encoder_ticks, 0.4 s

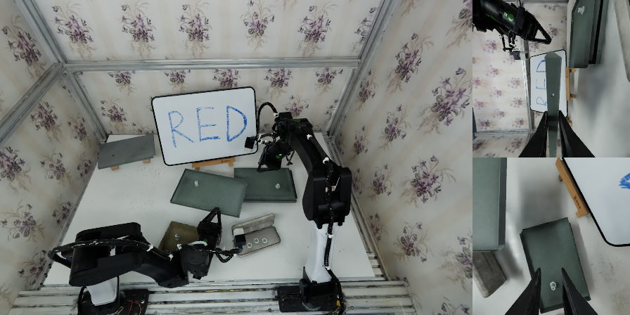R joints 6 118 107 -70 -27 -65, 414 -173 154, 11 49 -87, 97 -25 -2, 25. L joints -77 105 30 73 -60 88, 231 -13 146, 97 -26 -1, -1 2 -100, 12. Camera -146 -66 863, 65 -2 -76, -2 -100 0
2115,3388,3271,1248,1739,1305,25,1174,3238,2387,2877,1360,3052,12

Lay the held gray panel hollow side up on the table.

2158,3393,3303,1235,1756,1353,26,1174,3238,2387,2874,1360,3052,0
